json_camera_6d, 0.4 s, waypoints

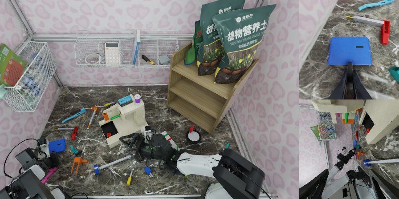R -107 202 759, -92 -12 38, 19 71 68, 94. L -500 296 882, -17 0 99, 96 -23 17, 10. Camera 879, -1 -64 -77
{"right": {"position": [-0.107, 0.202, 0.759], "rotation": [0.353, -0.694, 0.627, 0.191, 0.709, 0.679], "gripper": 0.094}, "left": {"position": [-0.500, 0.296, 0.882], "rotation": [-0.222, -0.974, -0.039, 0.960, -0.225, 0.168], "gripper": 0.010}}

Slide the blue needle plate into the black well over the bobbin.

{"right": {"position": [-0.107, 0.202, 0.759], "rotation": [0.353, -0.694, 0.627, 0.191, 0.710, 0.678], "gripper": 0.094}, "left": {"position": [-0.487, 0.251, 0.864], "rotation": [-0.076, -0.997, -0.007, 0.995, -0.076, 0.060], "gripper": 0.000}}
